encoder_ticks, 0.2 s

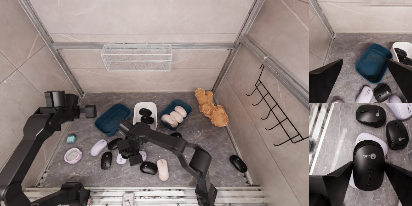R joints 56 112 87 -50 -15 -49, 202 75 90, -8 36 -93, 96 29 3, 56. L joints 0 71 73 -44 1 0, 356 305 283, 76 -1 -65, 0 -100 1, 86. Camera -48 -56 803, 65 -1 -76, -1 -100 0
2683,3321,3040,1480,1874,1490,56,2051,2853,2882,1553,2057,2049,86

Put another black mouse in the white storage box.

2592,3413,3186,1478,1915,1644,45,2051,2853,2882,1553,2057,2049,86
